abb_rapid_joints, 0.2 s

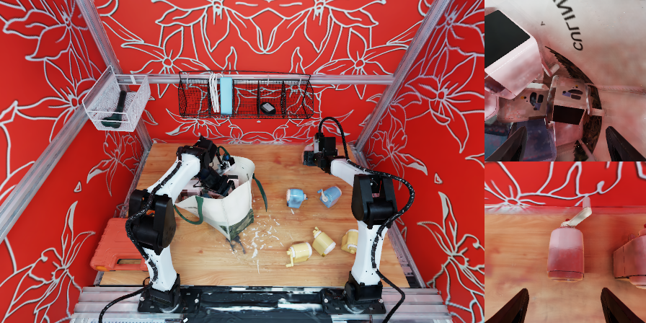R joints 4 125 90 -8 3 2, 583 -272 89, 74 1 -67, 1 -100 0, 71. L joints -13 106 90 -68 31 18, 336 123 151, -3 -52 -85, -55 -70 45, 77. Camera -135 67 880, 65 0 -76, 0 -100 0
T_ROB_R: MoveAbsJ [4.0,124.7,90.4,-8.2,3.1,2.2], vmax, fine, tool0;
T_ROB_R: g_MoveTo 71.1;
T_ROB_L: MoveAbsJ [-13.4,105.7,90.5,-67.7,30.7,18.0], vmax, fine, tool0;
T_ROB_L: g_MoveTo 76.9;

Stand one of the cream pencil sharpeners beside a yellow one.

T_ROB_R: MoveAbsJ [4.1,120.9,89.7,-10.5,3.2,2.4], vmax, fine, tool0;
T_ROB_R: g_MoveTo 72.1;
T_ROB_L: g_MoveTo 76.1;
